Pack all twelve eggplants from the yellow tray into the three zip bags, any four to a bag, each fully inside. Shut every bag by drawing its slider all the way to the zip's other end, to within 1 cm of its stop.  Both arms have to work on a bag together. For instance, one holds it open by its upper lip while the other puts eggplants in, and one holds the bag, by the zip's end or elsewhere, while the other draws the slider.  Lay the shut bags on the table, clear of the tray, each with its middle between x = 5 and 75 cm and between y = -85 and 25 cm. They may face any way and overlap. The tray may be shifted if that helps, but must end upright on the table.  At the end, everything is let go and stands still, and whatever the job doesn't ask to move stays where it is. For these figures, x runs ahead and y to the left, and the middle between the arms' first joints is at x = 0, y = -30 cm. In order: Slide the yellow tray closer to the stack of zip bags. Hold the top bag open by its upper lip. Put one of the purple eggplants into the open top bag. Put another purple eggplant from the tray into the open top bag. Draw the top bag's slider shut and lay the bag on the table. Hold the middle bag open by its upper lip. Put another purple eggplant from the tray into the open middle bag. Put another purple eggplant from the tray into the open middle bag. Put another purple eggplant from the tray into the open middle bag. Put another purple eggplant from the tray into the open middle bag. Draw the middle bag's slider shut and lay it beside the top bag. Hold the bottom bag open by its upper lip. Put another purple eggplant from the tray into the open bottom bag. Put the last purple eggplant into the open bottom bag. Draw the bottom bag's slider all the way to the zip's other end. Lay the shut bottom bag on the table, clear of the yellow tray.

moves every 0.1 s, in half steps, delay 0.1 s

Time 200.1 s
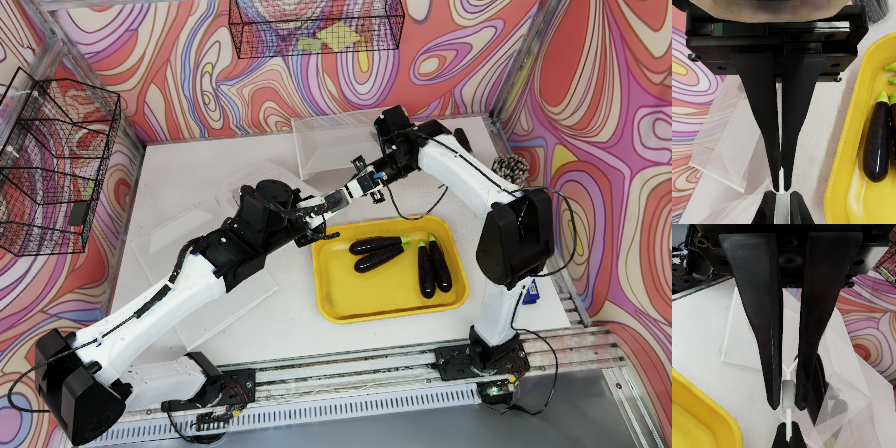C560 R493656353412533465452447570002 L491653351557546568544553428007

L417518439493506505494
R509500511 L424518447493504507494
R518504522502508498499 L417518444493502509494
R518506520504508496499 L419522445493502509494
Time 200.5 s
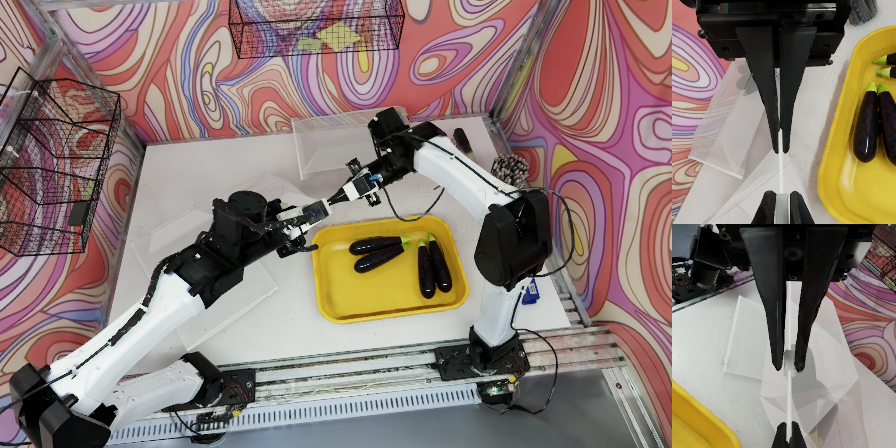C560 R491655351413531463451447570002 L482652345559545567544552427007

R509510511505506494499 L438524452493504509494
R506512505505504494499 L438524448493504507494
R504512502505502492499 L435522444493506507494
R504512502503502492499 L444522451493506507494
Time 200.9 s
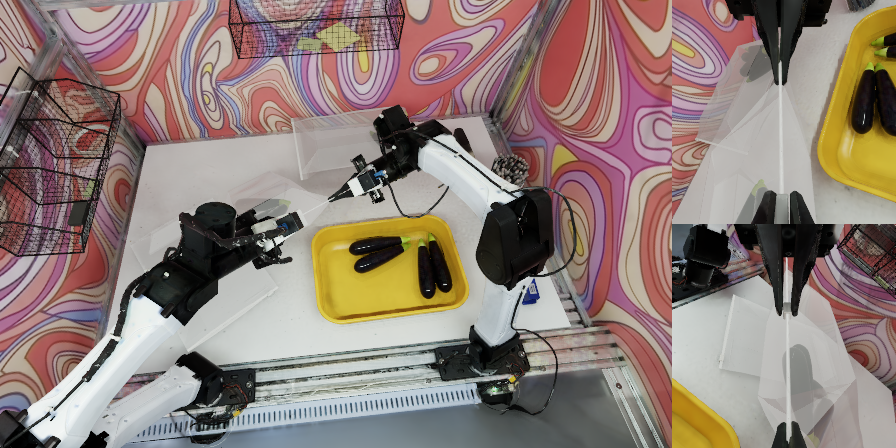C560 R492655353412530464453447571002 L471653339558545568544553427007

R502508500503502494499 L443520445493506505494
R502508500503502494499 L441518443493508505494
R502508500503502494499 L450518451496508504494
R500506500 L450514449496508504494
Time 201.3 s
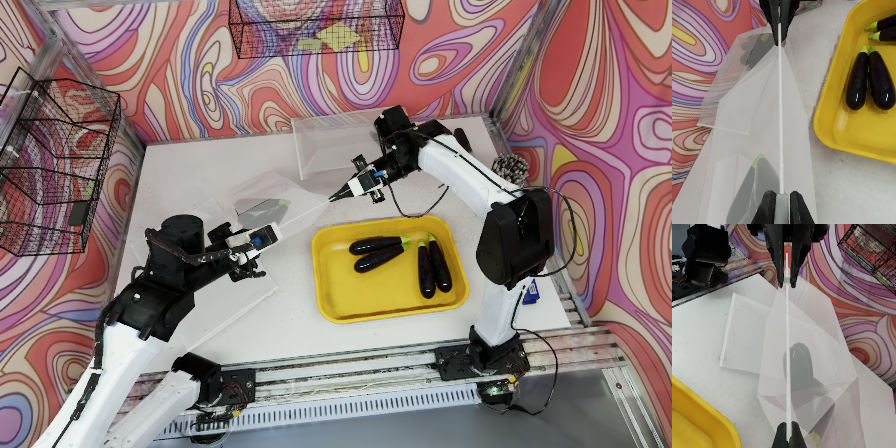C560 R493655353412531465453447571002 L461654333558546567544552427007

R500506498 L454512454498506502494
R500504498 L454506454500506502494
L459506460
L467502467500504502494
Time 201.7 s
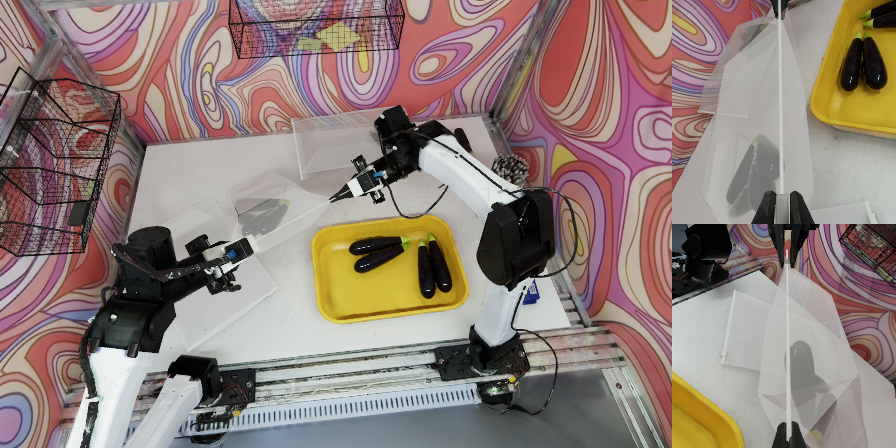C560 R493656353412532465453448571002 L452654328558547567544551426007

L474498474
L480494478504502502494
R498496496 L484492480
R496494496 L485488483
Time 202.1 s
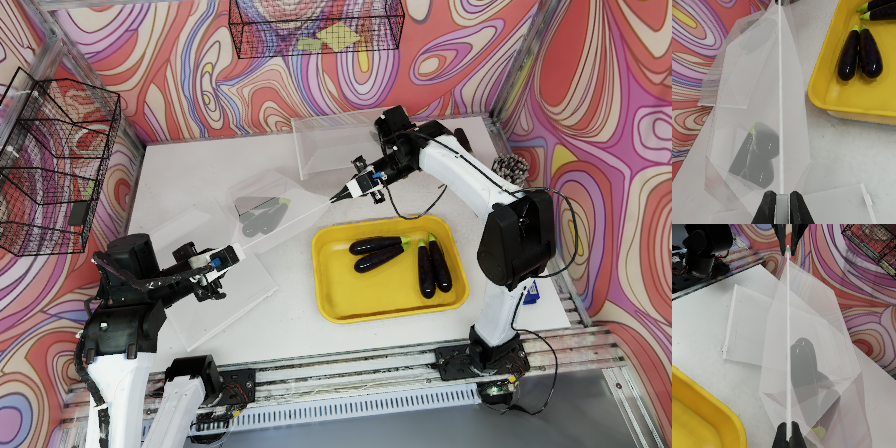C560 R493657354412535466452449571002 L447656325558547566544550426007

R496494496 L483488484504498502494
R496494496 L483486484
R498492496 L483486486506498503494
R502494500 L487484489506498505494
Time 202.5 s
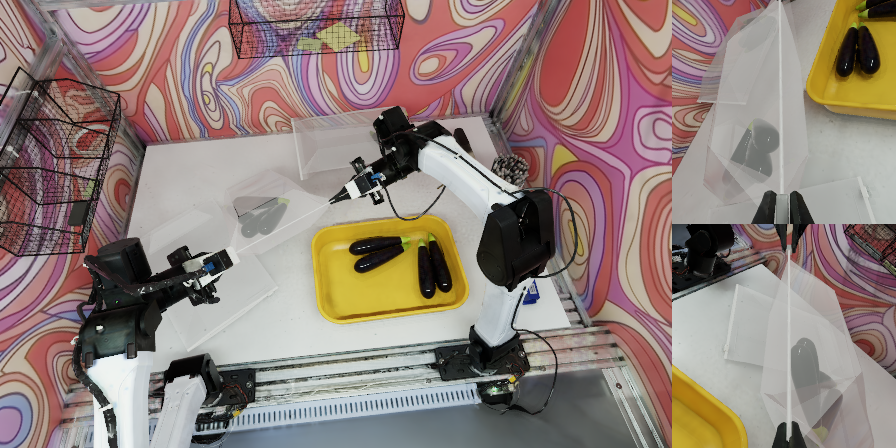C560 R493657353413536466451449571002 L445656323558547566544550426007

R506494505 L491482493506498505494
R507492507 L494482495506498505494
R507494507 L494484497506498505494
R507494507 L494484497506496505494
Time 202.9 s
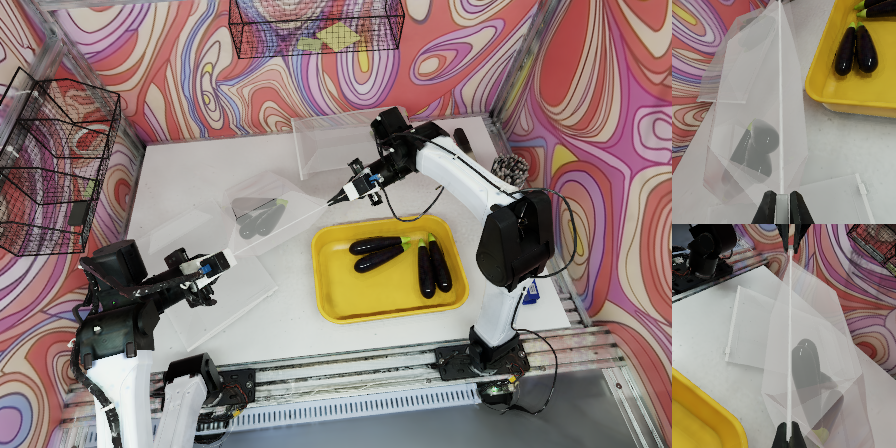C560 R492657352413536465451449570002 L444656323559547566544550425007

R507494507 L494484497506496505494
R507494509 L494484497506496505494
R507494507 L494484497506496505494
R507494507499500506540 L494484497506496505494
R507494507501500506540 L494484497506496505494
R506490505497500506528 L496482498506498503494
R497486494493498507500 L500482498506500501494
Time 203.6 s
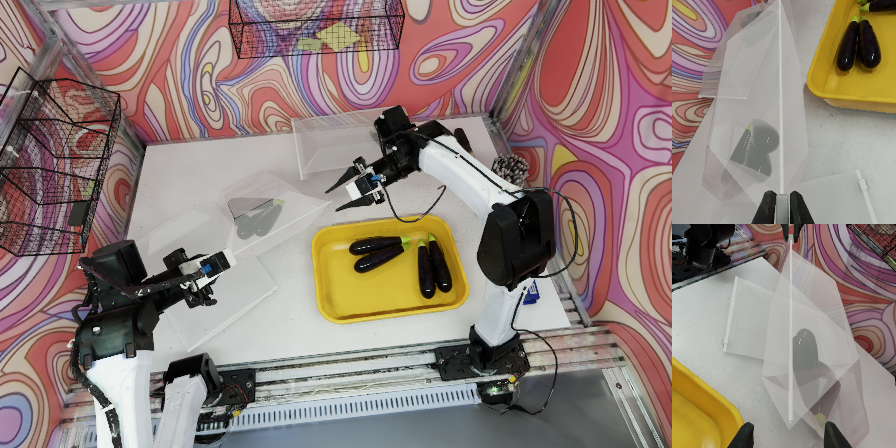C560 R494658355413538468452447570041 L443656323556548567545551426007

R495486490493496507500 L502486496
R493486489493496507500 L504492496
R495488490493496507500 L504496498
R495490493495498506500 L504496498
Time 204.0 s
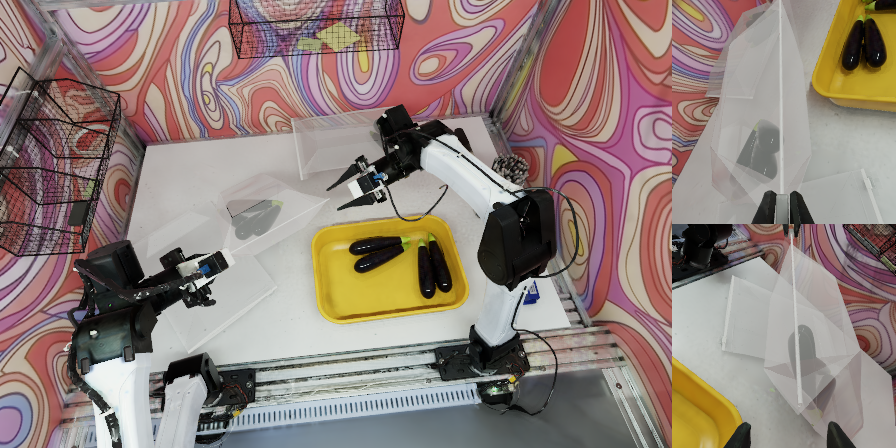C560 R494658355412536468453447570043 L443655323555547569545552428007

R503492494 L504498498
R510496495496498500500 L504498498
R518496498 L506498499
R524494502 L504498500
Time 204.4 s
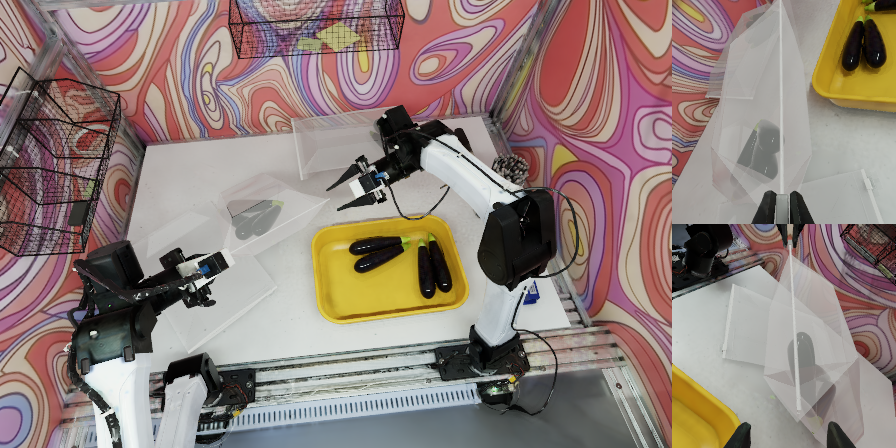C560 R494657353412534466452447570043 L443654322556547569545553428007

R523494508500500498500 L500496504510500505494
R527496514 L497494508519498512494
R525504516500504496500 L495492510530496521494
R525512516499506494500 L489500513534494525494
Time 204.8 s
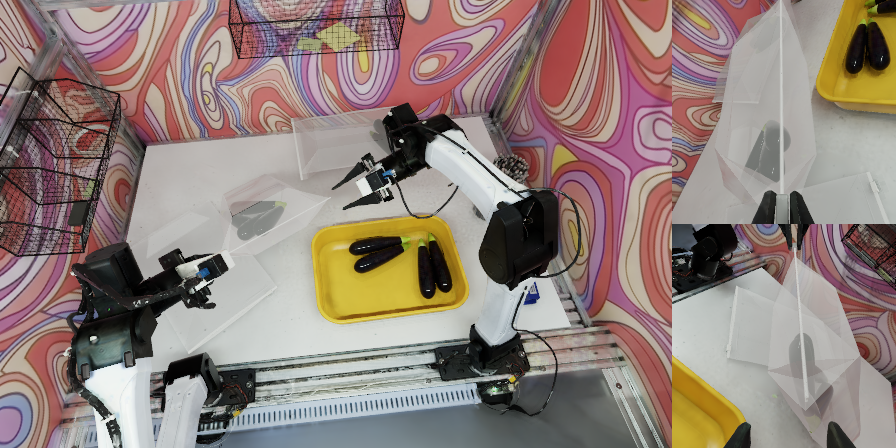C560 R497654353412534466452447570043 L444653322555544571543558431007

R525522514499506492500 L485504515536492529494
R527524512499508490500 L482504517539490532494
R531528509497508488500 L484504517541488532494
R534530507499508486500 L482502517541488532494
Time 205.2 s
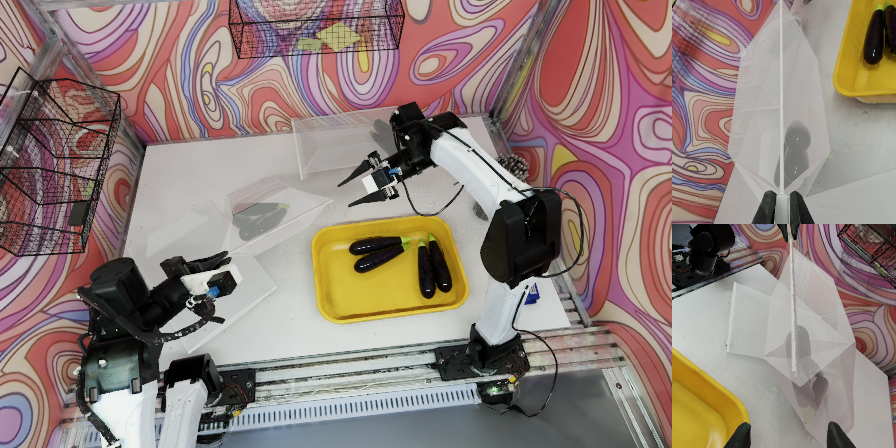C560 R500655355412534468454448571043 L444652321551536578535574442007

R534526505501508484500 L482496517543488532494
R534526503503510484500 L480492518545486532494
R532526501503510484500 L484488517547490532494
R532528501503510484500 L486484517548492530494
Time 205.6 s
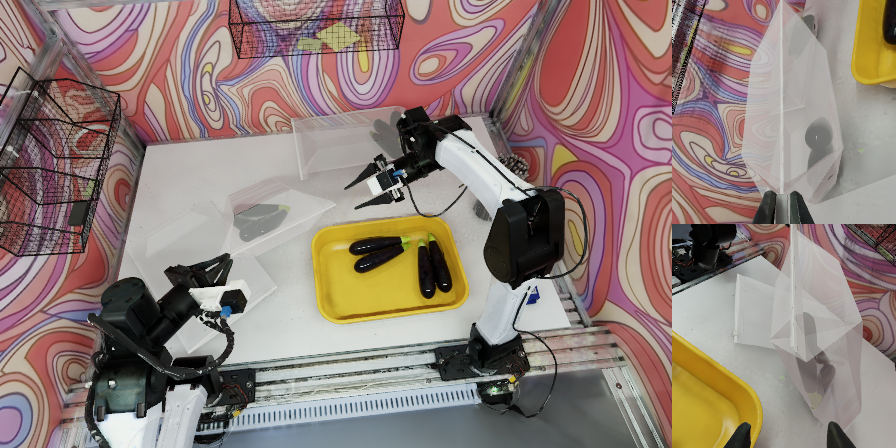C560 R504658355412537470454451574043 L445653320548527584523588459007

R530530505503510484500 L484470525550492528494
R528534504504512482500 L483460531552492527494
R528536504502512482500 L468440545554486527494
R528534504502512482500 L457426554556480527494
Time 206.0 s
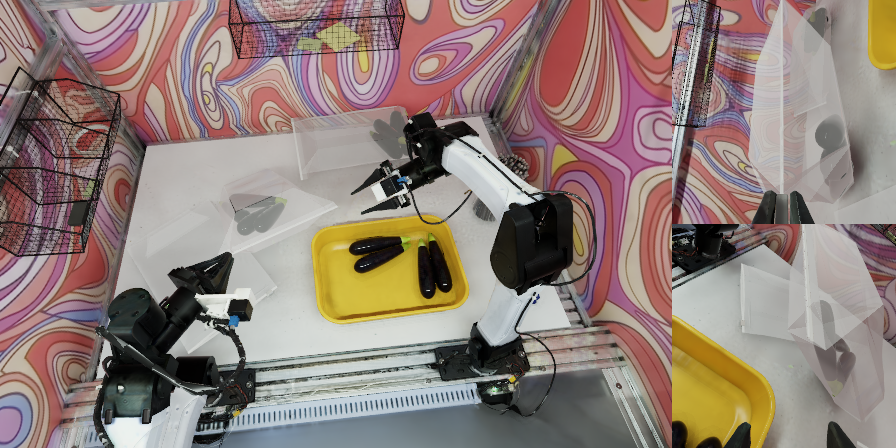C560 R507661354413540473455452575043 L445652322546518587511596474007

R528532506502512482500 L442428569548468520494
R528534506502512482500 L437438579539458515494
R524528506501510484500 L448452562529464509494
R524528506501510484500 L450464568524454504494
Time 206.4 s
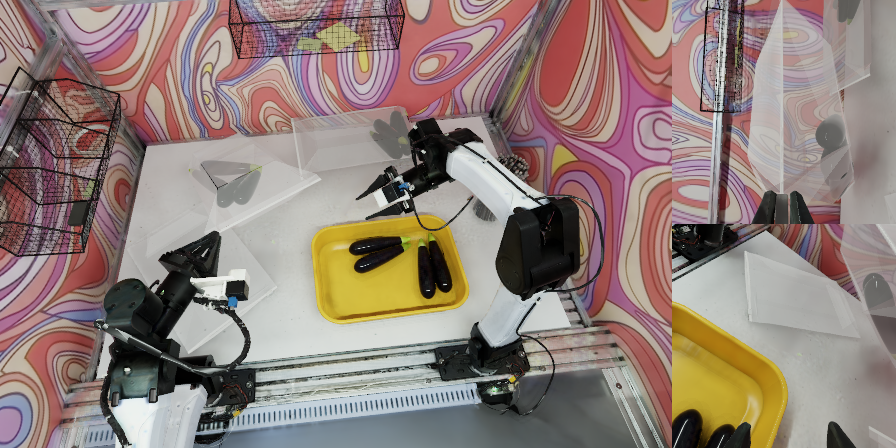C560 R510665353414544476455455577043 L439647331535509593504599489007

R526530504501510484500 L453470576522448498494
R524528504501510484500 L460476567520452498494
R526528504501510484500 L456484572518448496494
R526530504501510484500 L453482576521444492494
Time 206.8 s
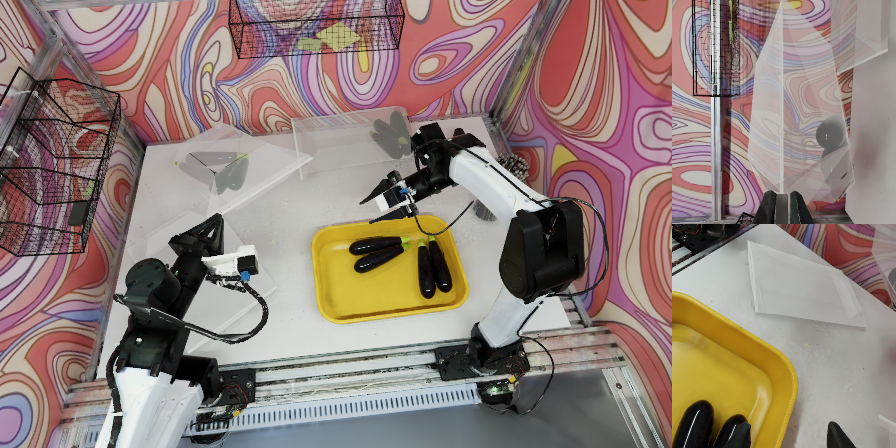C560 R512668352415547477455457579043 L438648341523509597503599490007

R526528504501510484500 L460474565523450492494
R526530504501510484500 L468480567521452490494
R526530506501508484500 L466482567521450490494
R526528504501508484500 L466472563525452490494
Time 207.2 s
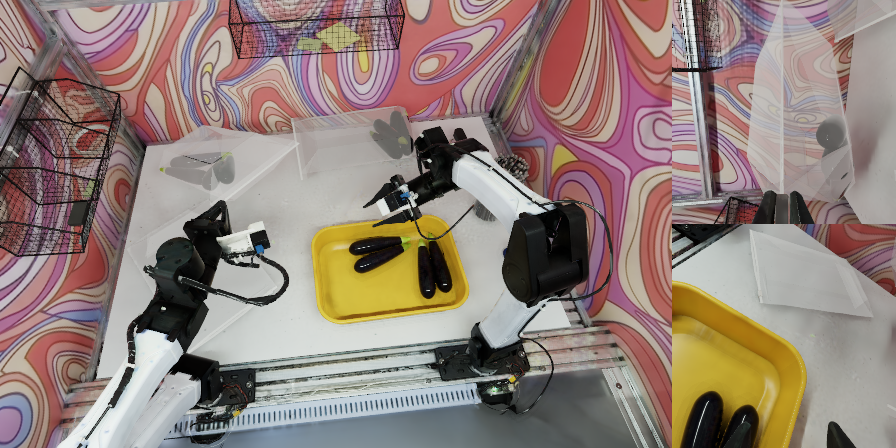C560 R514671352416550479456459580043 L436654353506512599503599488007

R526530504499508484500 L470470568523454492494
R526530502499508484500 L470462570525452492494
R526530502499508484500 L474446568527454490494
R528530502502508482500 L476448572527454490494
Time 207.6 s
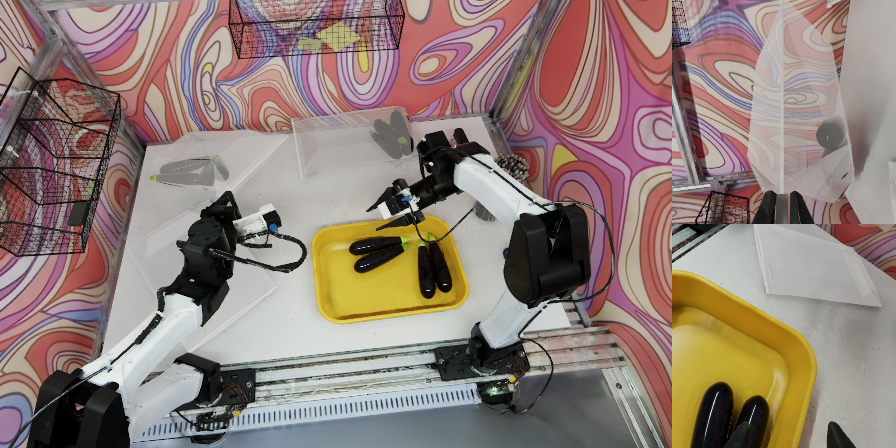C560 R516674351418553480456462581043 L436662365490516598501599484007

R528530502502508482500 L476456572525454492494
R528528502499508484500 L475464574523456494494
R528530502499510484500 L477470574521456494494
R528530502499510484500 L477470574518456496494
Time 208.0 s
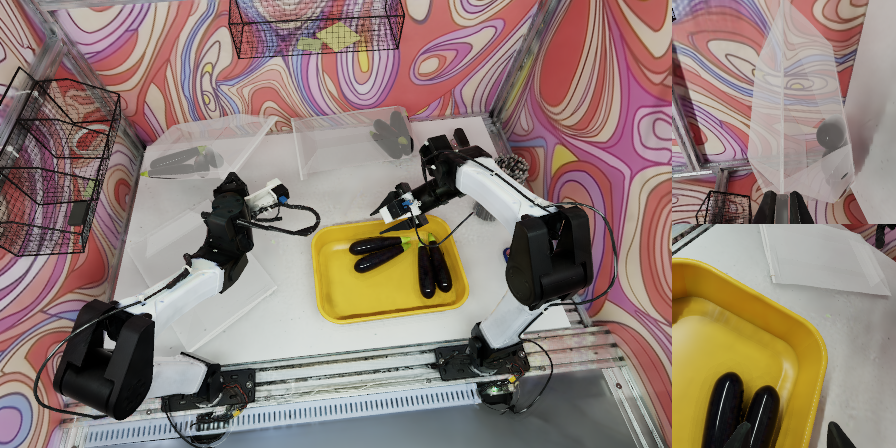C560 R518677351420557481456464582043 L435662378474515596502599485007

R528530502500508482500 L480470572518456496494
R528528504500508482500 L480472572518456496494
R530530505500508482500 L480478572518456496494
R532532501500508482500 L480482572516456497494
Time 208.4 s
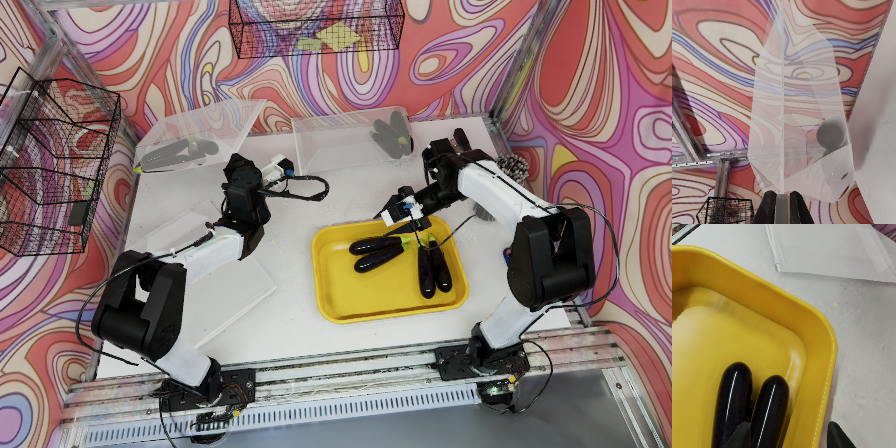C560 R521680350422560482456467583043 L435662393460512591502599488007

R532532501500508482500 L480496569516456497494
R532532501500506482500 L480508565516458495494
R530528503499506484500 L482516549514462495494
R532530503499506484500 L486538527513470493494
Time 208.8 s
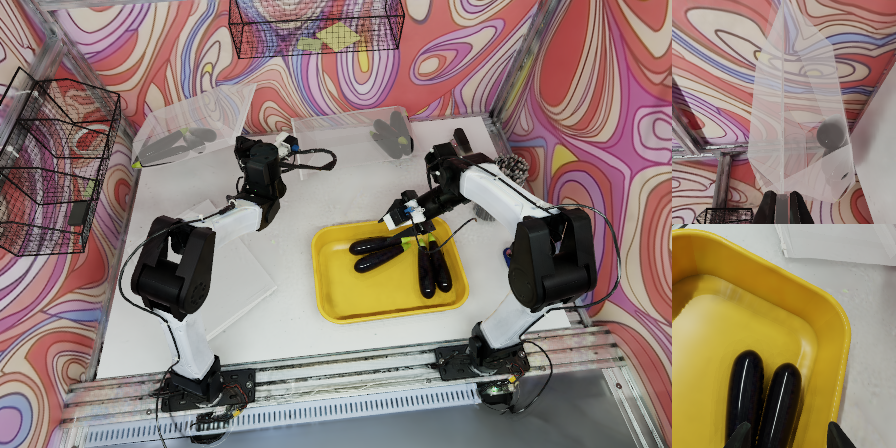C560 R523683350424563483456470585043 L435664407447509584503600491007

R532532501500506482500 L489554509513478489494
R530532501500504482500 L492558499513482489494
R532530501500504482500 L498568496510484483494
R534530501500504482500 L503574492506484476494
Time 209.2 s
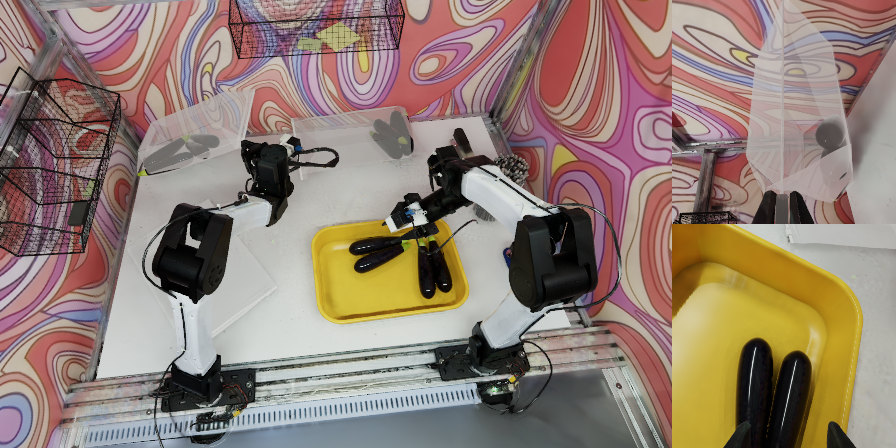C560 R526686349426566484456473586043 L435674411443510581505599492007

R534530499500504482500 L503570490504484474494
R534532497498504482500 L507578491500486474494
R532532499498502482500 L509580491498486476494
R532530499499502484500 L507580489496486478494
